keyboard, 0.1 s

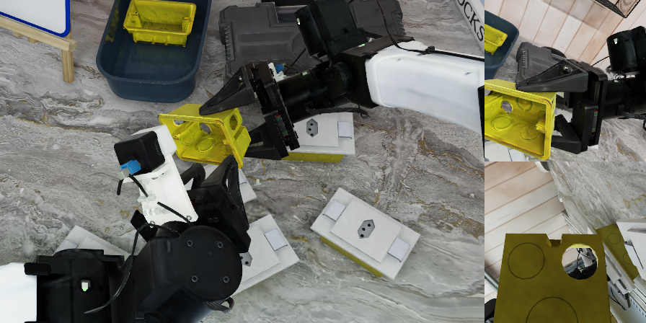R -24 596 426, -92 30 -24, 37 86 -36, 62. L -27 517 316, 23 20 95, 87 -47 -11, 35. Camera 746, 1 84 54, 100 -1 0

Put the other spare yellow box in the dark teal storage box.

R> d3 r2 s1 k1 e1 x41 L> a1 f2 i1
